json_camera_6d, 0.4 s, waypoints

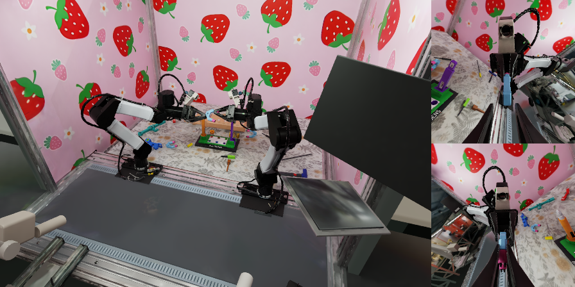R 7 -145 1254, -97 -12 21, 19 15 97, 12. L -59 -130 1267, 98 15 -16, -14 -11 -98, 35. Camera 872, 0 -82 -58
{"right": {"position": [0.007, -0.145, 1.254], "rotation": [0.151, -0.980, 0.126, 0.186, 0.153, 0.971], "gripper": 0.012}, "left": {"position": [-0.059, -0.130, 1.267], "rotation": [0.163, -0.983, 0.087, -0.144, -0.111, -0.983], "gripper": 0.035}}

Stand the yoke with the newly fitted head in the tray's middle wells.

{"right": {"position": [0.007, -0.145, 1.254], "rotation": [0.151, -0.980, 0.126, 0.186, 0.153, 0.971], "gripper": 0.000}, "left": {"position": [-0.072, -0.146, 1.261], "rotation": [-0.120, -0.982, 0.143, -0.205, -0.117, -0.972], "gripper": 0.035}}
